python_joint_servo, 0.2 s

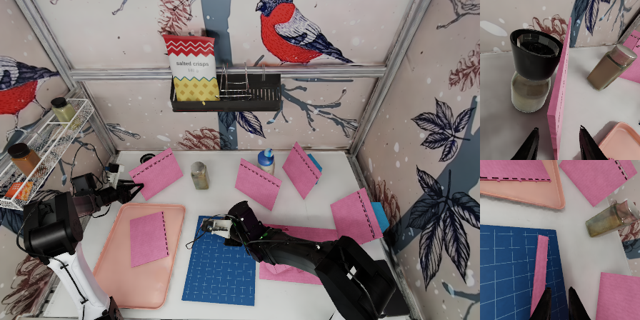R joints 47 96 50 9 0 -46, 316 24 106, 55 58 -61, 81 -18 56, 19. L joints 27 122 70 11 63 18, 485 381 85, 69 -64 -32, -56 -76 32, 42. Camera -86 -64 875, 67 4 -74, 4 -100 -2
right.servo_j([0.818, 1.676, 0.876, 0.154, 0.006, -0.795])
right.gripper.move(0.019)
left.servo_j([0.475, 2.131, 1.214, 0.191, 1.108, 0.323])
left.gripper.move(0.042)

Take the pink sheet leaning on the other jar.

right.gripper.move(0.020)
left.servo_j([0.454, 2.142, 1.218, 0.252, 1.063, 0.277])
